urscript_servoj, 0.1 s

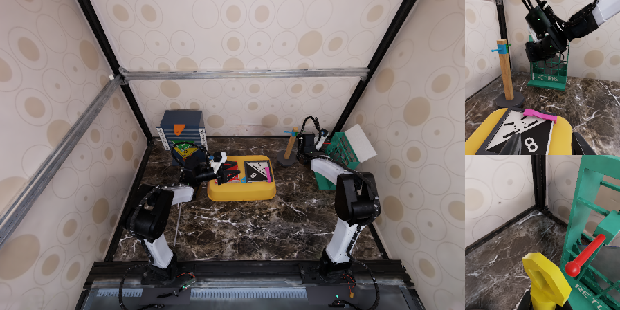R joints 7 109 76 -4 45 30, 508 -363 165, 64 -63 -44, -71 -71 -2, 14. L joints -17 100 46 54 58 0, 359 42 210, 24 -97 -1, -97 -24 1, 44. Camera -123 54 879, 64 0 -77, -1 -100 -1
servoj([0.1254, 1.9059, 1.3287, -0.0777, 0.7770, 0.5194]) # right
rq_move(218) # right
servoj([-0.3043, 1.7470, 0.7947, 0.9440, 1.0164, 0.0086]) # left
rq_move(138) # left

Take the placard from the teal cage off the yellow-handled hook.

servoj([0.1551, 1.8182, 1.3954, -0.2562, 0.8470, 0.5142]) # right
rq_move(255) # right
rq_move(136) # left
